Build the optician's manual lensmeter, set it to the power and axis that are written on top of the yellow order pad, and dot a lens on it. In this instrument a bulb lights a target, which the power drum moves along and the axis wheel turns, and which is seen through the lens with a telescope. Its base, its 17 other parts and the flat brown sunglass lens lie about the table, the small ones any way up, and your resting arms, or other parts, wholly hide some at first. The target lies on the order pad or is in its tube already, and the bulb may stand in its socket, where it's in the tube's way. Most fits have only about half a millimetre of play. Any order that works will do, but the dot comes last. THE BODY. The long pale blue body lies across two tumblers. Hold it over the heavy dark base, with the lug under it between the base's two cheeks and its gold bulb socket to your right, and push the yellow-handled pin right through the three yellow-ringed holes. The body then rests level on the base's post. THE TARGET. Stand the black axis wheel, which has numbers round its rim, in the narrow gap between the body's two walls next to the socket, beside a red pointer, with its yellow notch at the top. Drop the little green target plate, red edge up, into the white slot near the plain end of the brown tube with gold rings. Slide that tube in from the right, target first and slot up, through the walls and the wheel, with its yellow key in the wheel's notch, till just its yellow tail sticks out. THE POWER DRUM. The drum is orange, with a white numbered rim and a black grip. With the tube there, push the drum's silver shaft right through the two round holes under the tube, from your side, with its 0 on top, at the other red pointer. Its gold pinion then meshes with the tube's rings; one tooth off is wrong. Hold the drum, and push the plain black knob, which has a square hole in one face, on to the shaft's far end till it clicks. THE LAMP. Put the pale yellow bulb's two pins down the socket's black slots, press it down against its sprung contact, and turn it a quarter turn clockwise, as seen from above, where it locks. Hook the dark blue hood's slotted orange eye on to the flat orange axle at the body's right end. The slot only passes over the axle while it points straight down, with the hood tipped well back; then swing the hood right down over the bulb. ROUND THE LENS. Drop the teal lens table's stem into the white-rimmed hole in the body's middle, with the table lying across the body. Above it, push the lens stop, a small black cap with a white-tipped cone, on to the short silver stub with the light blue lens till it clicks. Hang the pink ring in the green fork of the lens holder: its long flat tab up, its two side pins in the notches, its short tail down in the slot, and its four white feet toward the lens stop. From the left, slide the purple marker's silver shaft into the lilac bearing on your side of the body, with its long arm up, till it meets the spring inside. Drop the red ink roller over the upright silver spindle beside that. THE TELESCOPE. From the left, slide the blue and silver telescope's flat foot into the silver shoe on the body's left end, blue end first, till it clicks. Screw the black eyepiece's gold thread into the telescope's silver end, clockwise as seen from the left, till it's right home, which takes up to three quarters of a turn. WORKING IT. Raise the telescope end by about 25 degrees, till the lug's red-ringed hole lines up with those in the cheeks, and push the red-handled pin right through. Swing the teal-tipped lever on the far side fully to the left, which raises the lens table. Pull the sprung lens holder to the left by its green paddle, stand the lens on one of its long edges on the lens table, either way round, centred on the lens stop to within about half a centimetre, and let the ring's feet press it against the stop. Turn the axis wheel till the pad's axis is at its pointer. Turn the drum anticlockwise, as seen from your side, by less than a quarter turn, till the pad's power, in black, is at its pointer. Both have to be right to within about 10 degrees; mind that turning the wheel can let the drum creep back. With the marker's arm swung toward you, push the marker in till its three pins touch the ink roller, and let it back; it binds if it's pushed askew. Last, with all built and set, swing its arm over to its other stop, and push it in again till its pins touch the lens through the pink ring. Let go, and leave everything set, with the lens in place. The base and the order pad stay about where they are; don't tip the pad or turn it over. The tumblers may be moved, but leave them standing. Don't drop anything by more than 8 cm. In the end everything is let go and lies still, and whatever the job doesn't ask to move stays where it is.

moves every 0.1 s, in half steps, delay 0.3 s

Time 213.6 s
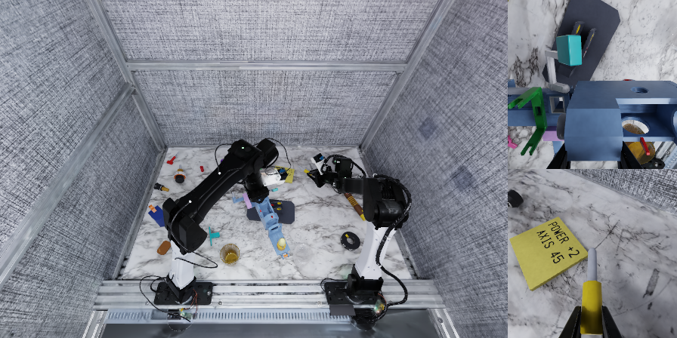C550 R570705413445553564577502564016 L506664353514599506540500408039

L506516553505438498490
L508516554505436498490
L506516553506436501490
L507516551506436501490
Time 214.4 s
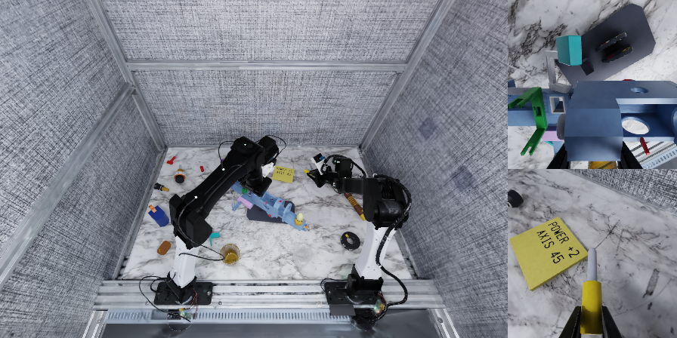C550 R570705413445553564577501564016 L505666359510599508583497444039

R523446356445554471490 L502522539505452503490
R524468341441556471490 L505522539507456504490
R522502329436554471490 L506522537507460504490
R523524322435552473490 L506524537508462506490
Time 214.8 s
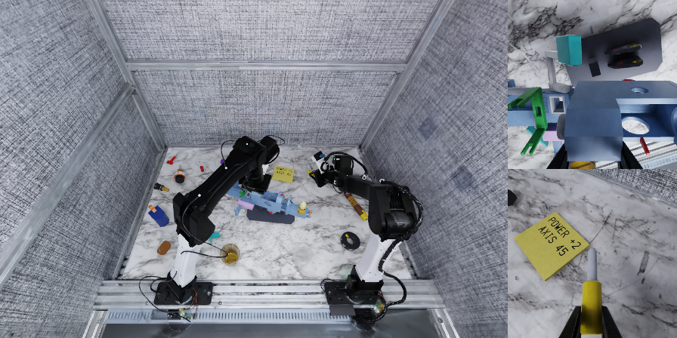C550 R570696406460564565585500552016 L505668361507599508594496466039

R527532363449540478490 L505520534509472505490
R532532404463530485490 L506516532509482505490
R535532442476520490490 L507514531511490506490
R528526458484514492490 L507514531511494506490
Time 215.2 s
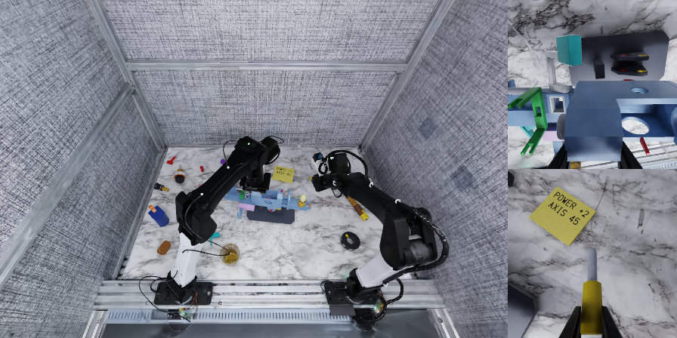C550 R568687387480580557594499534016 L505670362505600507599496483039

R522520466488510494490 L507514531511494506490
R518516469488508496490 L507514531511496506490
R516510474492504498490 L506512528510496503490
R508502484 L506506523508498502490
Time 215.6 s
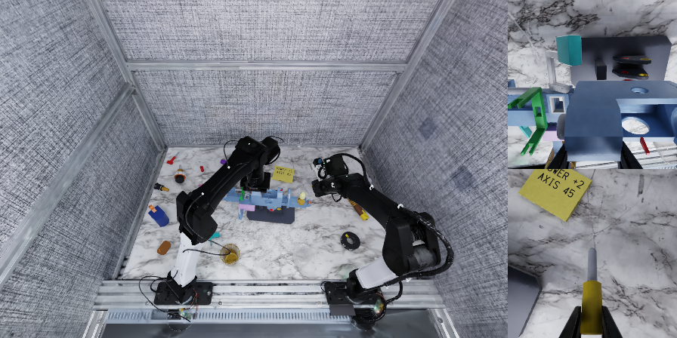C550 R569690381488586550596498527016 L505670362505600507599496488039

R505498494 L505500516507500499490
L504496509
L501498503
hold
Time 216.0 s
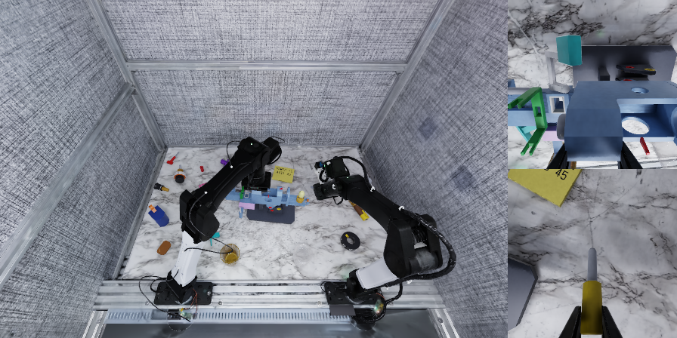C550 R571691377490588547597498525016 L505672365502599510599499490039

hold
hold
hold
R519496485498504495490
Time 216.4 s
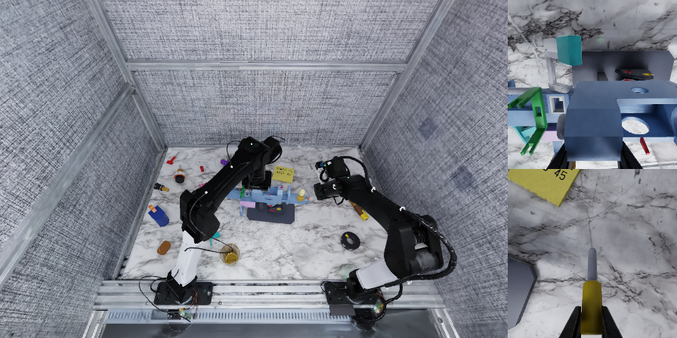C550 R572691377490588547597497525016 L505672366502599512599499490039

R538492470497510489490
R552484430492516480490
R558476402490522472490
R541474377484526469490
R527476365483528468490
R501482360485528465490
R493488359487532460490 L501496498
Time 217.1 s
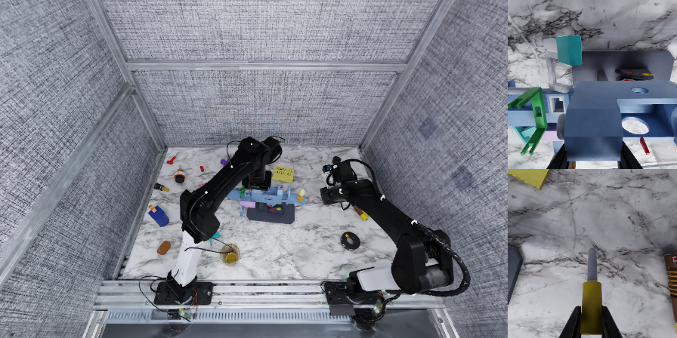C550 R579687368501589546598490517016 L505672366502599511599499490039

R464506391500530457490 L501496498
R447522425512530455490 L501496498
R434534463528526458490 L500496500
R426534486540522462490 L500496500
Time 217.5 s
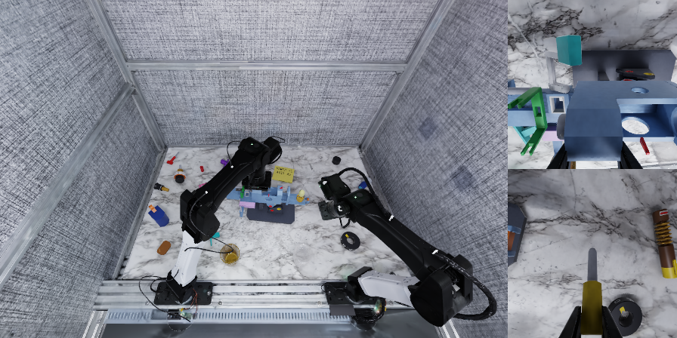C550 R573682348516589543596477512016 L505672366502599511599499490039

R418526502556514475490 L500496500
R406518507566506482490 L500496500
R396514518573498493490 L501496498
R389514523574490500490 L501496498
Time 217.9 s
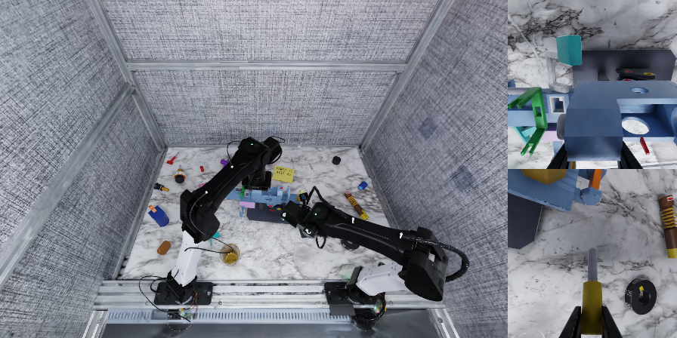C550 R558690339534581548590457508016 L505672366502599511599499490039

R398514530569490502490 L501496498
R405512534562490503490 L500496500
R422506536551494502490
R435504534546494499490 L500496500
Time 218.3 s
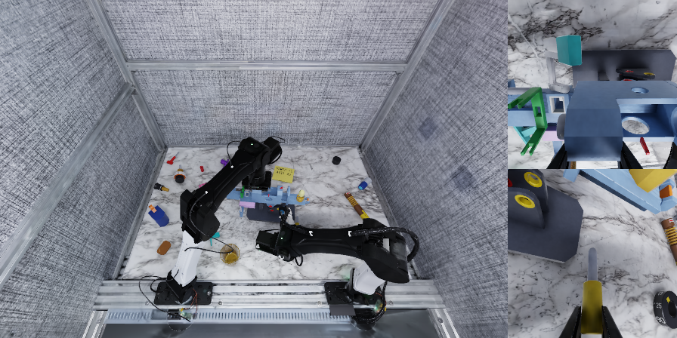C550 R542698338535563569587451501016 L505672366502599511599499490039

R448498527538494497490 L500496500
R455498522532494494490
R470494514526496493490 L500496500
R481488510520496492490
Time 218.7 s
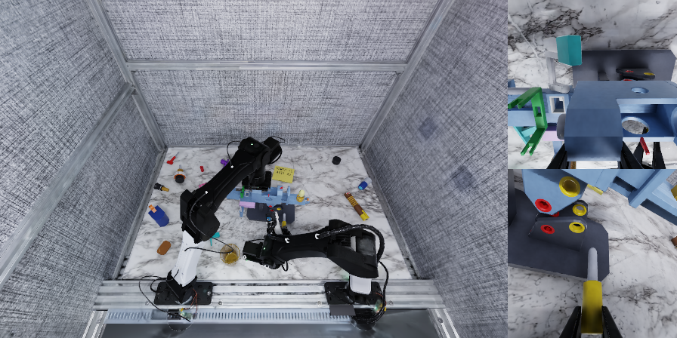C550 R531703341532550581588453494016 L505672366502599511599499490039

R492486507517496493490
R495486506514496491490 L501496498
R495486504514496491490
R496488503512496490490
